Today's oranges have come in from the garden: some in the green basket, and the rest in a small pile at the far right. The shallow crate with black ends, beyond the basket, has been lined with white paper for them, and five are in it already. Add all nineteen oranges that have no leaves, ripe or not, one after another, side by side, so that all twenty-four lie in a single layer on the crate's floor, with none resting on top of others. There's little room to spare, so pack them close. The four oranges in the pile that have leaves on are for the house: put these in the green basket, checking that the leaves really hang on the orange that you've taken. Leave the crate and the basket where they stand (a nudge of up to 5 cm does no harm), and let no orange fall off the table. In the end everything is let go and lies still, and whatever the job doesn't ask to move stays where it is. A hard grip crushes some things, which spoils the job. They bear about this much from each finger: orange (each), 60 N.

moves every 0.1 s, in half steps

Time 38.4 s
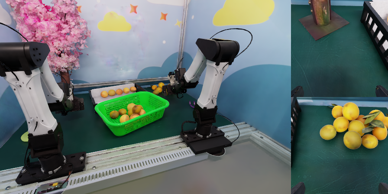C523 R541584472477551583596498529094 L392590425469547583594501535095

R487480506494506500495 L508476485498502499495
R476462511488512501495 L516452470495502497495
R464454527484516503490 L532432459495504497490
R459454539482522503490 L540434453493506496490
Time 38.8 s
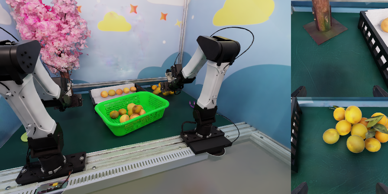C523 R536579475479554581597499526084 L394580421470545584594500533085

R466478539478526502490 L554462451483506492490
R471506536473528500490 L560476449479504492490
R477522529470528498492 L566476454479502492490
R479520529474528497500 L565474458481500493493
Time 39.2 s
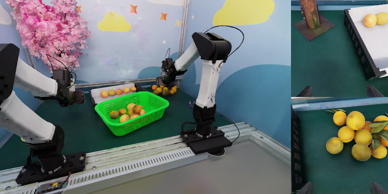C523 R530577482487563577599502516072 L406573415478550583596499526071

R479514529479526498500 L564476461483498492500
R479512529481526499500 L564480461483498492500
R483516526483524499500 L565484465484496494500
R484518523485522498500 L566482468486496494500
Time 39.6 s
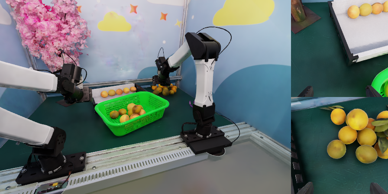C523 R525579487494569572600503505072 L420571410485558580598498520070

R487520518487518498500 L565484473488494495500
R486520517489516499500 L564484475488494495500
R487518514493514498500 L565486479490492495500
R487516514495514497500 L563488482490492495500
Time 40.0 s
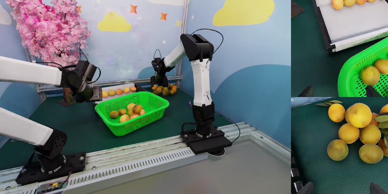C523 R523582490499573568600502499072 L434570407490564577599497515070

R489514514495512497500 L564488484490492495500
R491512513498510499500 L565488485492492494500
R493508510498508499500 L566488489494494493500
R494508508498508499500 L568492491494494493500
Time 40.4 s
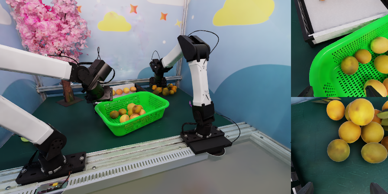C523 R522584491502574567600502495072 L448570404495569573599495512070

R492504509499506498500 L568492491494494495500
R494502508 L571492492494494495500
R495502506 L572492491496496495500
R497500505 L571494492496496495500
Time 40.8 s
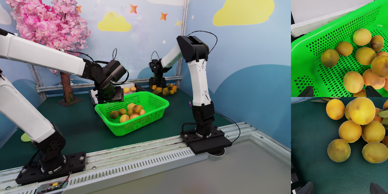C523 R521585491503575566600502494072 L462571402499572569599493509070

R497498505 L572494491496496495500
R495498506 L571496492496496495500
R495498506 L544492495499494496500
R497498505 L536494496501494498500
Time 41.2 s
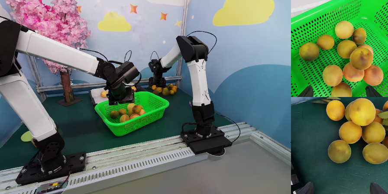C523 R521585492503574567600501494072 L474572400503575567599490507070

L534494494502494499500
L540494495500496500500
L530494497
L521492500502494501500
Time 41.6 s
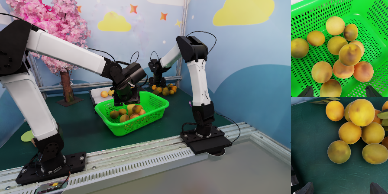C523 R521585492504574567600501493072 L481573399505576565599488506070

L515494500502494501500
L516494499
L513494500
L513492500503496503500
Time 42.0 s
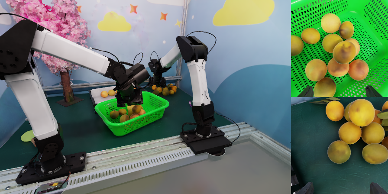C523 R521585492504574567600501493072 L484573398506576565599487506070

L511492501
L513492500
L507492502503496503500
L501492504503496503500
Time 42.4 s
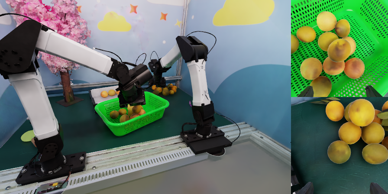C523 R521585492504574567600501493072 L486574398506576564599487506070

L495490506503494503500
L495490506503496503500
L495490506503496503500
L495490506503496503500
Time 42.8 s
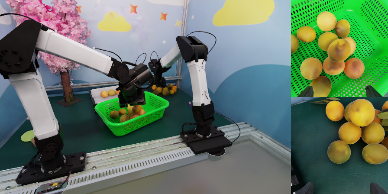C523 R521585492504574567600501493071 L486573398506576565599487506070

L495492506503496503500
L495496504
L496500501
hold
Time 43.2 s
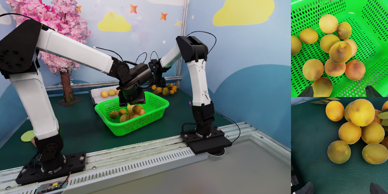C523 R521585492504574567600501493071 L486573398504576565599488508070

hold
hold
hold
L506516521495504504500
L510534543486506508500
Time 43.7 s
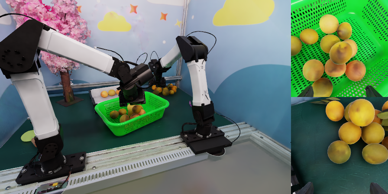C523 R521585492504574567600501493071 L486573399502576565599490508070

L514550554480510510500
L512558555478512509500
L514546533480514504500
L518532520485514500500
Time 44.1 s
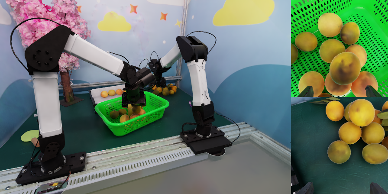C523 R521585492504574567600501493071 L486582408497582557600498508070

R499524519 L519536524493512496500
R496546537 L516548533496510495500
R498560551 L513554536496508495500
R499558554 L509554533496508495500
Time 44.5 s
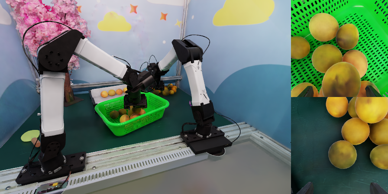C523 R519593496505576565600499493071 L487588413498583556600498506070

R505546561 L508542521496508495500
R505538567507498504500 L508534512497508497500
R501538554 L504526505497506497500
R500538542 L502524499495506497500
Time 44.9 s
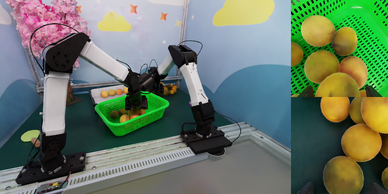C523 R520602504505576565600500493071 L489590415500582557600496505070

R501522531 L499520496495504497495
R500508529 L496520495496504499495
R502500522 L496520495496504499490
R503498516 L496520493494504500490
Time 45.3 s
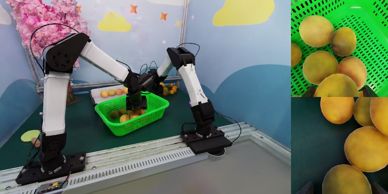C523 R520604507504575566600500493071 L488591415501583556600496505060

R505498511502500501495 L496516495494504500490
R507498508502500501495 L501510496496504499490
R507498508502500501490 L502488493498502499490
R506500505501500502490 L503470489499502498490
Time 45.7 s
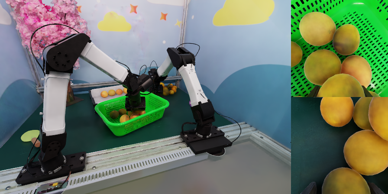C523 R520603508504575566600501493061 L488592415501583555600496504051

R503500503500500500490 L501440481499502498490
R500502500500500500490 L498412478499502498495
R498502499500500500490 L496406480499500498495
R496484493500500500490 L486388494503496497495
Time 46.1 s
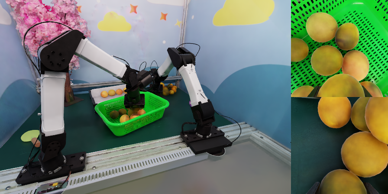C523 R521603508504575567600501493052 L487586413501585553600498503050

R497468488500500500490 L470384503504492499505
R499440482500500500490 L453398516502488501500
R501412475500500500495 L440410530502486501500
R501406475500500500495 L445432526502488501500
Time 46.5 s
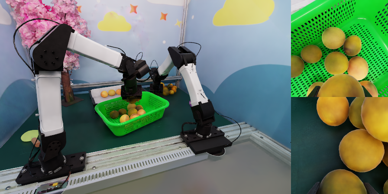C523 R521601507505576565600500493051 L481576416497585552600498508050

R494388471505498503495 L447444526501490502500
R486386465504496501505 L454442528502492501500
R482394459502494501500 L459438533504492499500
R470398455502492499500 L450438544504490501500
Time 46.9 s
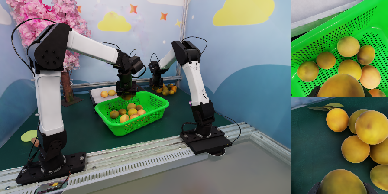C523 R520589503503575566600500495051 L474573421493586550599500514050

R463402452502492499500 L443444548503488503500
R448412449504492499500 L436450552504488505500
R437416449504492499500 L433460557502486506500
R430428454506494498500 L435470554498486509500
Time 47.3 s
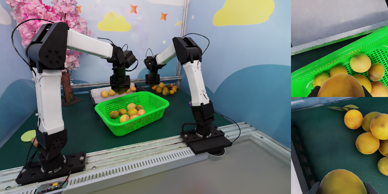C523 R510581497498576565600499503051 L463568430488586550598501522050

R430436458506496500500 L435474556498486509500
R433446463506498500500 L435474556500486508500
R436456466506498498500 L433474555500486508500
R442468473504500499500 L433474557501484510500
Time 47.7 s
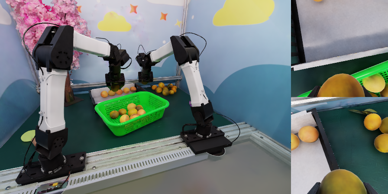C523 R496574492493574567600500509051 L453568440481586547595504530050

R445484474503500497500 L434476559501484510500
R453502476 L431482557503484512500
R457508475500502494500 L427484557503484512500
R464504477 L426488555504484513500
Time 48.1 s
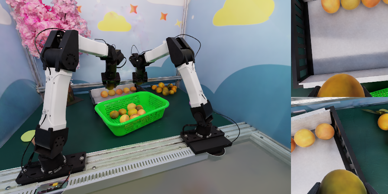C523 R487575488492574567599499513051 L443569449476586544592507538050

R467498480501502498500 L427490559504484513500
R475494484 L431494557504486513500
R482494487 L436498552504486513500
R488494489503506497500 L449494538505490511500
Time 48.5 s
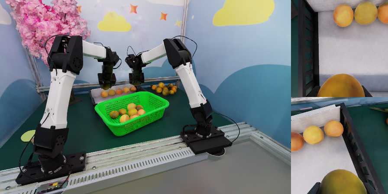C523 R481576486491574566599500514051 L433573458470586541589510544050

R495494489503506497500 L457492531505492511500
R497494490503504497500 L465486529507494508500
R498492492503504497500 L468484534510494507500
R500492494503504497500 L470484532510492507500
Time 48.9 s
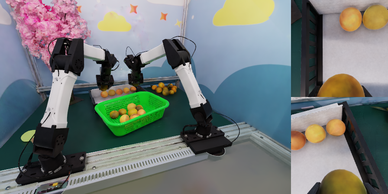C523 R480577486491574567599499514051 L429576460468586539588512545050

R498492494503504497500 L473482529510492507500
R498492494503504497500 L478480525510494507500
R498490494503506497500 L480478525510494507500
R500490494504506499500 L479478523510494507500
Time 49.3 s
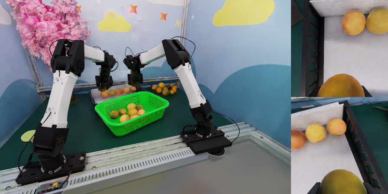C523 R480577485491574567599499515051 L427578462466586539587513547050

R500490494 L478480525510494507500
R502490493 L478482523509494508500
R502490493 L481478522509496508500
R503490495 L485474519510496507500
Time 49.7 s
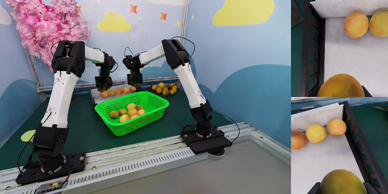C523 R479577485492573567599498513051 L425579463466585539587514547050

R503492497 L488470516510496505500
R504494499 L489468514510496505500
R502492499 L489470512508496506500
R500492500 L489470512508496506500
